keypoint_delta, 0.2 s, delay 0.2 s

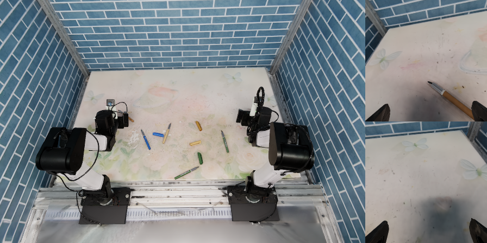R 315 818 566, 6 46 89, 100 4 -8, 92. L -355 814 562, -15 42 89, 98 17 8, 92. Camera 898, -2 85 53, 100 2 0

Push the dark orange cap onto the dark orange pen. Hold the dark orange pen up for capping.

R468483500510531478469525491 L515494509468514493497530475
